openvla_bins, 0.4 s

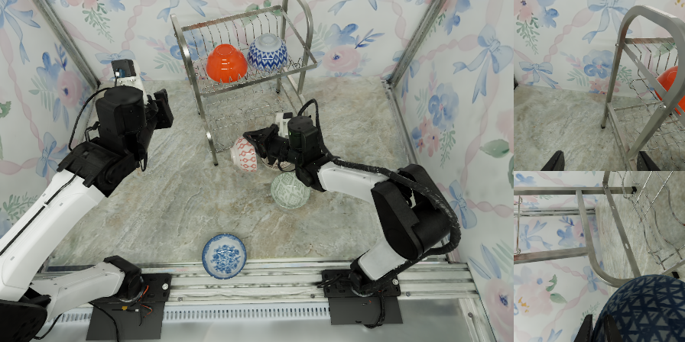R -24 -95 805, -81 -32 49, 24 59 77, 10. L -235 -169 652, -5 -69 72, 99 -12 -5, 53. Camera 836, 1 -48 -88

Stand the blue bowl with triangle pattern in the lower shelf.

128 121 122 135 126 132 0 128 128 127 128 128 128 148
